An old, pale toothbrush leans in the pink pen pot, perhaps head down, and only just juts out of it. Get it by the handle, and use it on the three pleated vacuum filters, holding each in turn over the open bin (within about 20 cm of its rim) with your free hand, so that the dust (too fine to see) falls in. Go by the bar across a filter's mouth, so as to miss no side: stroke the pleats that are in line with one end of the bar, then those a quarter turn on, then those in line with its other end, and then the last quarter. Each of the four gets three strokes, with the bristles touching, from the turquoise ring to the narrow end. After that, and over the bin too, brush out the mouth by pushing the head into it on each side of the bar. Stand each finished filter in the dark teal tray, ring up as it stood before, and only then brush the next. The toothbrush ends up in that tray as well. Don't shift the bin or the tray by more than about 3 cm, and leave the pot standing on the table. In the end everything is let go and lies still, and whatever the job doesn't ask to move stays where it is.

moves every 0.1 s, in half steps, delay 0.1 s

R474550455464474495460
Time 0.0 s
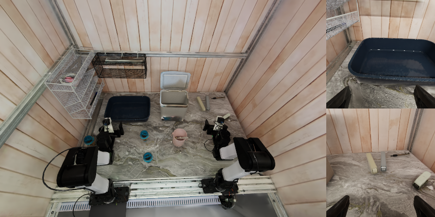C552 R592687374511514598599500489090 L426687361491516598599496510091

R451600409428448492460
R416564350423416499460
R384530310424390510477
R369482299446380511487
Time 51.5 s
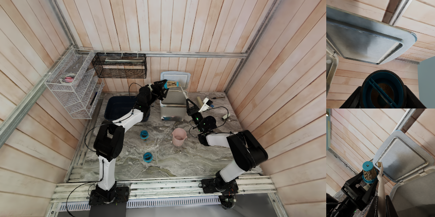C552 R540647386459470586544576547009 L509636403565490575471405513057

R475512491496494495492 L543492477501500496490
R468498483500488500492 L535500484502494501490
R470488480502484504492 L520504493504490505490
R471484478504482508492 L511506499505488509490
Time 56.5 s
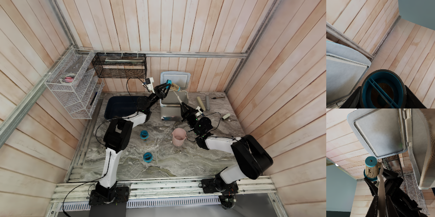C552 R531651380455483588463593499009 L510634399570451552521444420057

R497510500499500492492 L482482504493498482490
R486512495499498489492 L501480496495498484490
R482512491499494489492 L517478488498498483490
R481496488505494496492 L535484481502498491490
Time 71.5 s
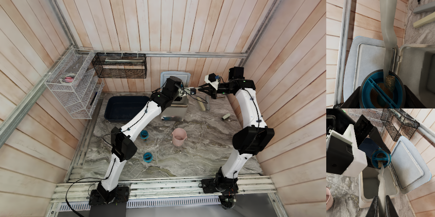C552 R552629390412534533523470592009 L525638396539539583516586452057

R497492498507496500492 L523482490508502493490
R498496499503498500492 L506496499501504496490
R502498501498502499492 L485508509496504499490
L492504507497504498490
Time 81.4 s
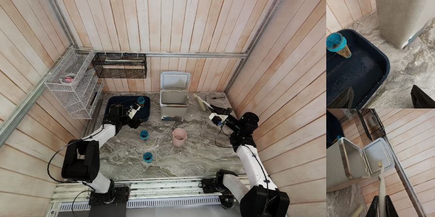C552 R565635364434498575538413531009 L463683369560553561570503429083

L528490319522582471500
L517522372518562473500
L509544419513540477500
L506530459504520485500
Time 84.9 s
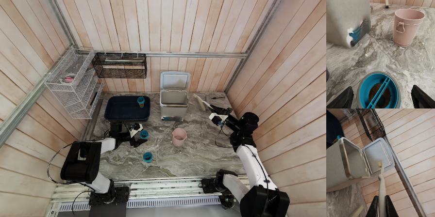C552 R565635364434498575538413531009 L473696346586538535538498408084

L499508504
L500504503
hold
hold
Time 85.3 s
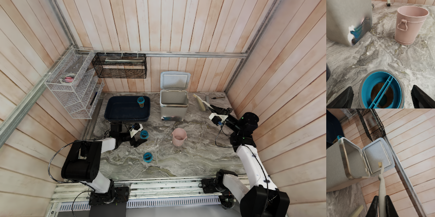C552 R565635364434498575538413531009 L473697347585539536539499408084

hold
hold
hold
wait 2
L498500499497500500460
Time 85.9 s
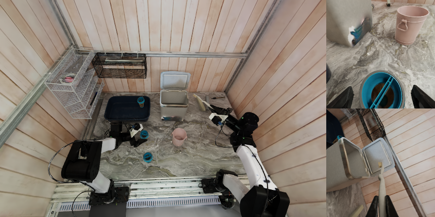C552 R565635364434498575538413531009 L473697347585538536539500408084

L500500500497500500460
L500500497497500500460
L500500500498500499460
L500500500498500499460
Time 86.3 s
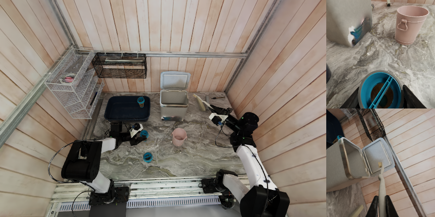C552 R565635364434498575538413531009 L473697347585539536539500408056

L500500500497500500460
R488504496489500511492 L501462506503500500490
R476508492479498524492 L500422513510500500490
R477508497451504563492 L507390518497486498490
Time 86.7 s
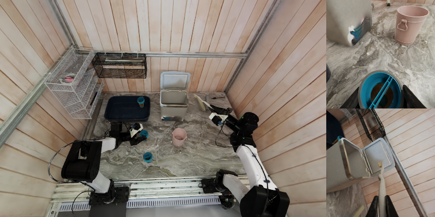C552 R564635363433498575540415533009 L473696347585539535539499408056

R485510506427510595492 L515370524484472495490
R487520513411514616492 L528342549485458481490
R485520513407514621492 L536324575493448467490
R481528515411512616492 L540324589497448452490
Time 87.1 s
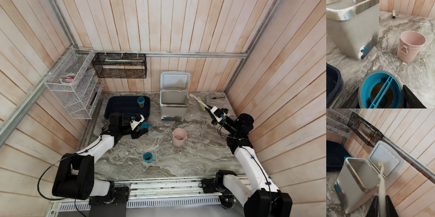C552 R560636364435496576568453556009 L477676351582537543548496412056

R481534518416510609492 L544318594502450438490
R482532517421510606492 L545302590507460422490
R481530515425510604492 L545286585512468409490
R480520510431508603492 L546290588514474397490
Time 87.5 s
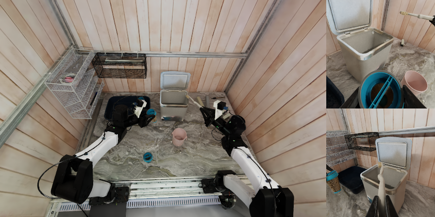C552 R555642366439497579578519560009 L487655362579518558561479423056

R480514507435508604492 L544294587517476389490
R480514507436508602492 L550318589516484384490
R478514506436506602492 L550340589515490378490
R480510507438506604492 L557386587512504386490
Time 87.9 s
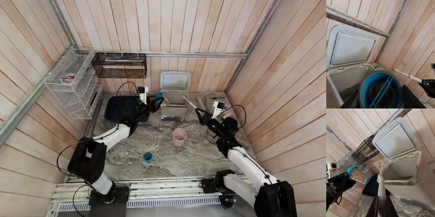C552 R551646366441497581559567545009 L498638375575488565555456429056

R481510505438506604492 L558422582510514395490
R481510505440506605492 L546452565509516419490
R480510503441504606492 L534466551508514440490
R476496512446502603492 L506462522510506467490
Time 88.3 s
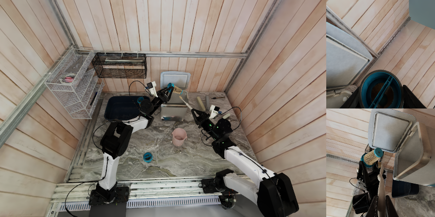C552 R544649366444497583512599512009 L515637394564457563525434429056

R471482518450502601492 L488454506512498484490
R461474538468502568492 L479454494512496491490
R453462555485502539492 L480454493512496491490
R456456564501502516492 L482454491512496491490
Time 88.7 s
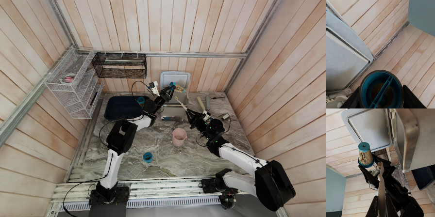C552 R536653369445499583473595484009 L517637397563453562520432429056

R461462561507502500492 L483456492512496491490
R483470535511502499492 L483456492512496491490
R499476514511502499492 L483454492512496491490
R506482499511502499492 L489458489513498493490
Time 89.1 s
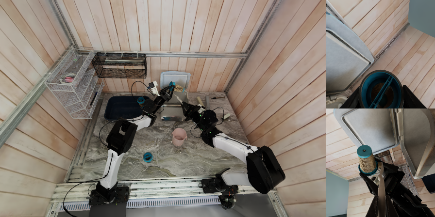C552 R531649378445498583469593482009 L517637398562453563520432429056

R506482499511502499492 L489460489512500494490
R502482497511502499492 L493468490509500495490
R502484497511502499492 L495478494505500496490
R504482498511502499492 L495484496
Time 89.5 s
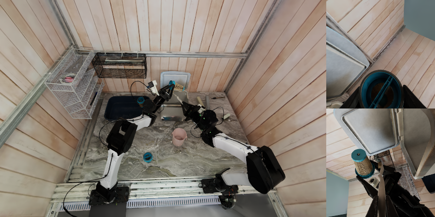C552 R531649378445498583469593482009 L516634397561449561519435427056

R506482499511502499492 L497488498
R504486498510502497492 L497490498
R501488498508502499492 L498494499
R501492498
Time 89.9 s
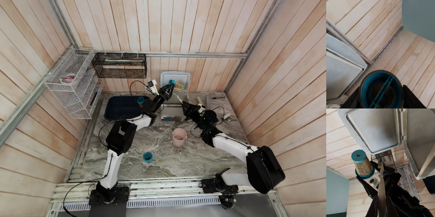C552 R531647378445496583470594485009 L516632396560447560518436425056

R503496500 L500504503
L500506503
R501504498 L500506503
R501506498 L500506503
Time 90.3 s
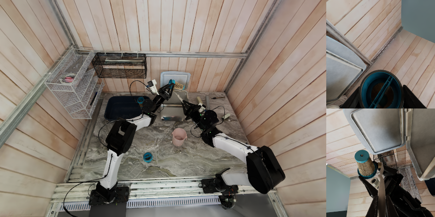C552 R531646378446493584470595488009 L516631396560447560518436425056

R501506498 L500506503
R501506498 L500506503
R498504499 L500506503
L500504503
L500504503
L500504503
L500506503
L500504503
L500504503
L500504503
L500504503
L499504502
R506480499498498519492 L502510501509498517490
R510458497496496538492 L503518500518494532490
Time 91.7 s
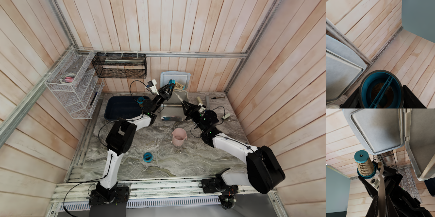C552 R531646378446494584469594487009 L516632396560448560518436426057

R513472503496500528492 L492510501516498522490
R515492507497504510492 L483498499508502509490
R521496511500508503492 L471496505503506500490
R526496515500510500492 L460494510500506497490
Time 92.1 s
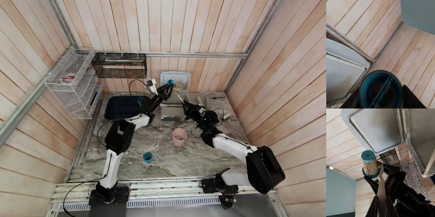C552 R532646378446492584461591483009 L514633397564450558524441423057

R525496514501510498492 L456494512
R522496514501508498492 L461494511500502497490
R506504505500502493492 L476490505499500492490
R496512499500498487492 L488486499498498486490
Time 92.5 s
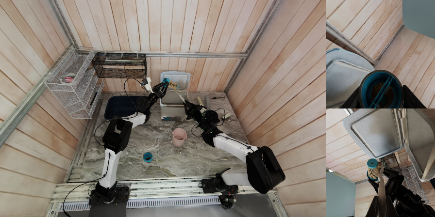C552 R534647379448494585462591483009 L508632400563449559523439424057

R483512492500494487492 L509484489500498487490
R474514488500490487492 L525482481503496487490
R471498485502490494492 L541490476504496495490
R471484482506488502492 L559498469505496504490
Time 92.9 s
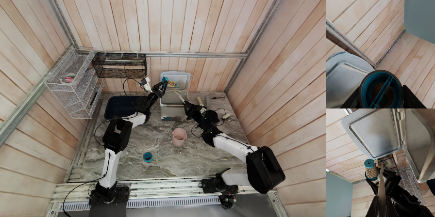C552 R534648379448496585465592483009 L506632401559448562522436426057

R480472487507492508492 L559506469509500512490
R489462491509496515492 L554514473509502517490
R500460497509500517492 L524514488508502519490
R507460500509502517492 L506516499507500518490
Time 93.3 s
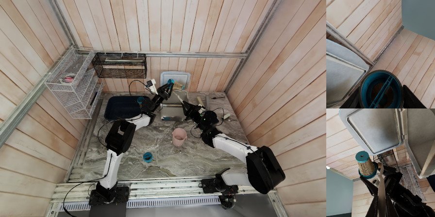C552 R531646378446493584464592484009 L515632397560448560522439424057

R514480508503504510492 L492506501507502510490
R520496513499506502492 L483498499505504504490
R522498514500508500492 L470496507502506501490
R527500518498510499492 L459496511500506497490
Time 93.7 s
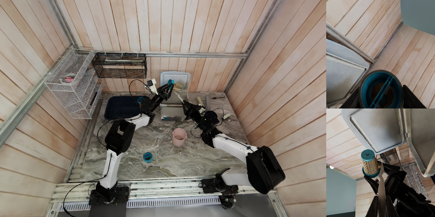C552 R532646378446492584461591484009 L514633397563449558524441423057

R523498515498510499492 L459496511
R520498513501508498492 L463496509500502497490
R506504505500502493492 L478490503499500492490
R493512500500498487492 L490486497498500486490
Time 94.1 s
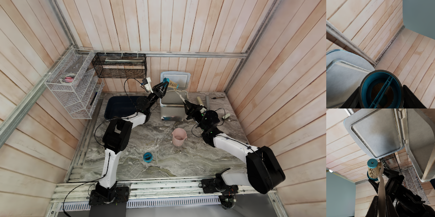C552 R534647379448494585462591483009 L507632400562449560523439424057

R482514494500494487492 L510486487500498487490
R474516488500490487492 L523484480501496488490
R473500486502488494492 L541492476504496495490
R471486482504488501492 L558500471505498504490
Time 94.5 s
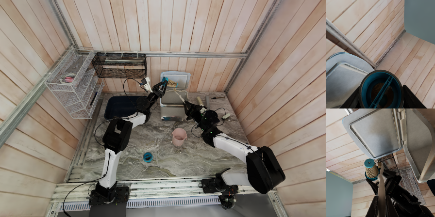C552 R534648379448496585466592484009 L507631401558447562521436426057

R480476487505492509492 L559508469509500512490
R487464490509494515492 L555514471510502520490
R500460497508498516492 L527516488508500519490
R507462500508502516492 L506518499507500518490
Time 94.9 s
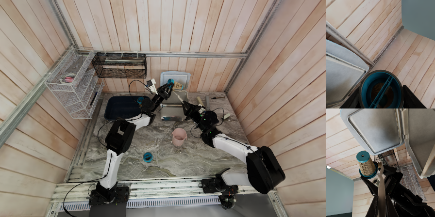C552 R531647378446494584464592484009 L514632397560448560522438424057

R512482507503504510492 L490508500505502509490
R517494511499506502492 L484498498505506504490
R522498514500508500492 L469498504502506501490
R527500518498510499492 L458496508500506497490
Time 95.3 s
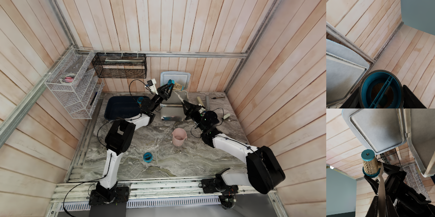C552 R532646378446492584461591484009 L514633397563449558524441423057

R523500515500510497492 L457496510
R520498513500508497492 L463496509500502497490
R505504506500502493492 L479492501499502492490
R494512501499498489492 L491486495498500486490
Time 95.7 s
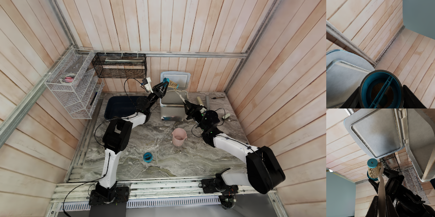C552 R534647379448494585462591483009 L507632400562449560523439424057

R491514498501496486492 L505488491497502485490
R491514498501496483492 L509490489494504485490
R502512501517504468492 L515506494469514481490
R508510503533510454492 L525524497445524476490
